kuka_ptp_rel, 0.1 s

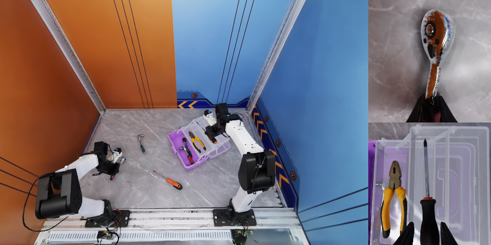R joints 8 98 84 -51 -10 -17, 403 -218 165, 40 23 -89, 47 -88 -3, 34. L joints 10 82 39 -37 5 25, 240 337 14, 17 -5 -98, -26 -97 0, 20. Camera -131 -65 883, 65 0 -76, -1 -100 0

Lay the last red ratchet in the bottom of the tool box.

R: PTP_REL {A1 -2.22, A2 0.53, A3 1.72, A4 -2.61, A5 -0.41, A6 -2.43}
R: GRIP(33.7)
L: PTP_REL {A1 0.04, A2 -1.33, A3 1.40, A4 -2.89, A5 0.13, A6 0.06}
L: GRIP(0.0)
